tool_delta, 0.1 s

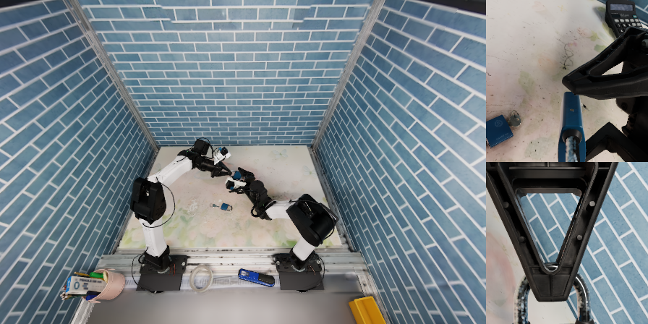R -34 709 508, -55 7 83, 46 -81 37, 65. L -75 699 512, 87 49 -4, 17 -39 -91, 6. Camera 903, 0 77 64, 100 1 0

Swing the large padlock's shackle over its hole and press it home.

R493491495503498499500 L500502502498501502494
